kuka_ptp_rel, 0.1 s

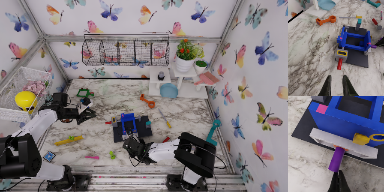R joints 66 93 36 1 23 27, 197 -20 34, 57 31 -76, 51 -86 3, 0. L joints 7 84 57 -38 51 59, 318 212 174, 34 -74 -57, -91 -42 0, 21. Camera -125 -75 881, 63 -1 -77, 0 -100 1

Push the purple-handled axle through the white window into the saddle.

R: PTP_REL {A1 -0.10, A2 -0.03, A3 -0.03, A4 -0.10, A5 -0.09, A6 0.13}
L: GRIP(21.4)
